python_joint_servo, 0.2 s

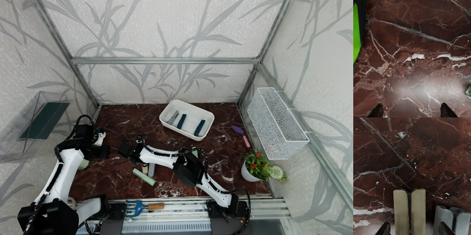R joints 66 139 117 -53 25 54, 283 139 51, 48 3 -88, 13 -99 4, 47. L joints 9 67 56 -60 3 8, 246 333 156, 33 0 -94, 0 -100 0, 57. Camera -108 -38 891, 63 -2 -78, -2 -100 1
right.servo_j([1.144, 2.418, 2.037, -0.929, 0.445, 0.945])
right.gripper.move(0.047)
left.servo_j([0.160, 1.164, 0.972, -1.039, 0.061, 0.141])
left.gripper.move(0.057)

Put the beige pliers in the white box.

right.servo_j([1.125, 2.446, 2.030, -0.865, 0.410, 0.894])
right.gripper.move(0.046)
left.gripper.move(0.058)
